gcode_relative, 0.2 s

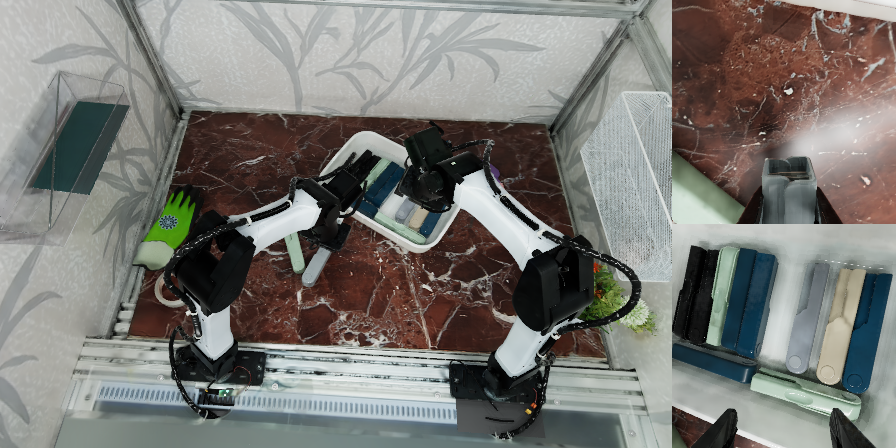R 388 -113 153, 42 10 -90, -31 -92 -25, 54. L 294 82 59, 13 -7 -99, -38 -93 2, 28. Camera -134 45 950, 47 2 -88, 6 -100 1

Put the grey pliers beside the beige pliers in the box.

T1 G91 G1 X-12.3 Y41.8 Z20.7 A5.5 B-0.6 C6.6 S56.5
T2 G91 G1 X34.9 Y-15.7 Z28.5 A-12.8 B2.3 C3.6 S17.4
